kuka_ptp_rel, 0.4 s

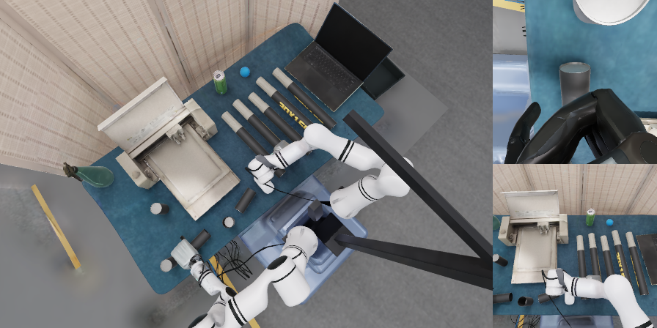R joints 101 -108 45 -60 77 111 -16, 322 -67 114, 44 38 -81, 15 -92 -36, 91, tips -29 75 133, -36 155 138, -36 83 85, -46 84 66, -63 80 59. L joints -8 -58 4 -105 66 67 25, 244 459 91, 1 -17 -99, 100 9 0, 87, tips 9 76 133, 20 152 143, 23 80 81, 36 84 68, 53 80 60. Camera 188 199 1258, 15 -13 -98, -65 -76 0

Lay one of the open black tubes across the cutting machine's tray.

R: PTP_REL {A1 1.00, A2 -2.39, A3 1.72, A4 3.36, A5 1.65, A6 -0.05, A7 2.93}
R: GRIP(87.4)
L: GRIP(84.3)
